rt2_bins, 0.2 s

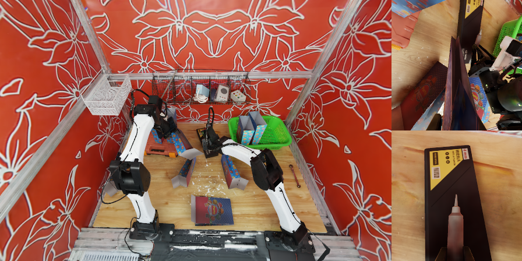R 488 52 73, 68 14 -72, 21 -98 0, 16. L 384 222 261, 30 -44 -85, 35 -78 53, 27. Camera -151 72 881, 67 6 -74, 7 -100 -2

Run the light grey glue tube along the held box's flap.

0 128 128 124 128 128 128 224 128 128 128 128 128 128 191
